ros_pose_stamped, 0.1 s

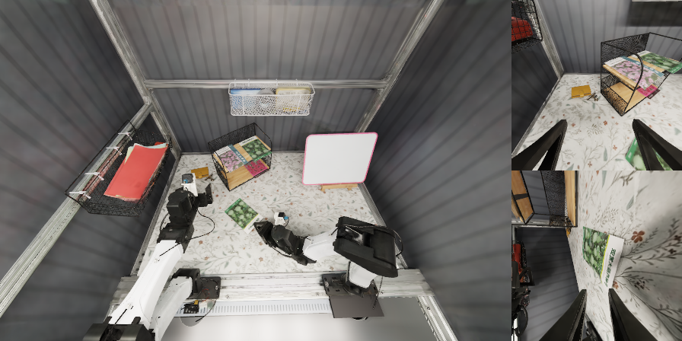R 220 53 47, 58 67 -47, -28 -37 -88, 28. L 341 302 213, 95 2 -31, 2 -100 -1, 87. Camera -50 62 797, 63 -1 -78, -2 -100 -1
right_pose: {position: {x: 0.2203, y: 0.0527, z: 0.0471}, orientation: {x: -0.807, y: 0.286, z: -0.188, w: 0.481}}
right_gripper: {position: 0.0284}
left_pose: {position: {x: 0.3409, y: 0.3023, z: 0.2125}, orientation: {x: -0.811, y: -0.006, z: -0.585, w: 0.008}}
left_gripper: {position: 0.0873}

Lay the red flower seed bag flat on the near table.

right_pose: {position: {x: 0.2237, y: 0.0492, z: 0.0771}, orientation: {x: -0.808, y: 0.292, z: -0.182, w: 0.479}}
right_gripper: {position: 0.0274}
left_pose: {position: {x: 0.3377, y: 0.2988, z: 0.2026}, orientation: {x: -0.816, y: -0.006, z: -0.578, w: -0.007}}
left_gripper: {position: 0.0874}
